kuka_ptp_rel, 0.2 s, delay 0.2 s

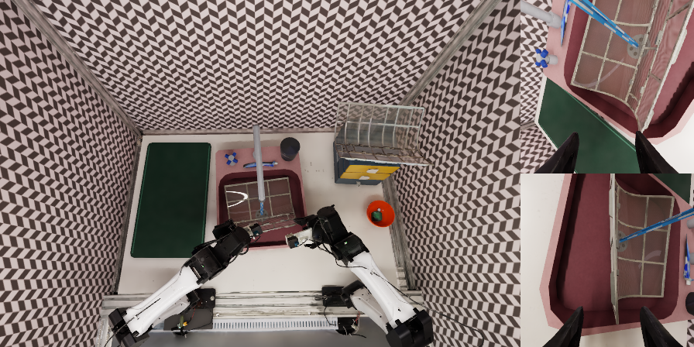R joints 27 67 47 -34 -22 -76, 242 -110 153, 31 58 -75, 86 18 49, 51. L joints -52 68 63 -54 -24 25, 235 123 209, 59 -11 -80, -77 -38 -52, 52. Camera 89 27 1150, 35 0 -94, -1 -100 0

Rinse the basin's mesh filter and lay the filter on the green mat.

R: GRIP(51.0)
L: PTP_REL {A1 -0.79, A2 0.57, A3 -0.97, A4 0.53, A5 0.42, A6 1.08}
L: GRIP(51.3)
